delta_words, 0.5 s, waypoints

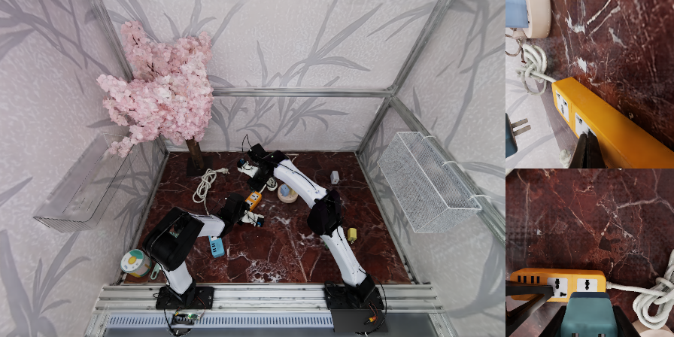R 8 771 545, -29 93 21, 56 -1 83, 40. L -23 848 479, 39 62 68, -31 78 -54, 0. Camera 890, 0 77 64, 100 0 0

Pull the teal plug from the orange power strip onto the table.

R right 1 up 22 near 3 tipaway 1 tipleft 1 close 40 L left 11 down 22 near 17 tipnear 3 tipleft 2
